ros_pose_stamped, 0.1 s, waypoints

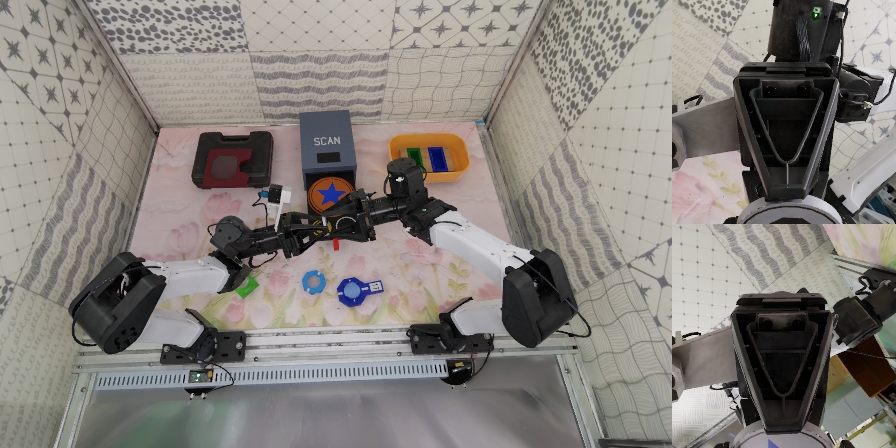R 200 -16 257, -14 98 -17, -56 -22 -80, 46. L 196 5 255, 15 -98 16, -81 -3 58, 46. Camera -187 -10 941, 49 -2 -87, -4 -100 0
right_pose: {position: {x: 0.2002, y: -0.0158, z: 0.2574}, orientation: {x: -0.743, y: 0.182, z: 0.242, w: 0.597}}
right_gripper: {position: 0.0455}
left_pose: {position: {x: 0.1956, y: 0.0052, z: 0.2550}, orientation: {x: 0.597, y: -0.250, z: 0.396, w: 0.652}}
left_gripper: {position: 0.0456}

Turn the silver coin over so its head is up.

right_pose: {position: {x: 0.2001, y: -0.0160, z: 0.2574}, orientation: {x: -0.742, y: 0.183, z: 0.243, w: 0.598}}
right_gripper: {position: 0.0419}
left_pose: {position: {x: 0.1950, y: 0.0051, z: 0.2562}, orientation: {x: 0.597, y: -0.251, z: 0.393, w: 0.653}}
left_gripper: {position: 0.0405}
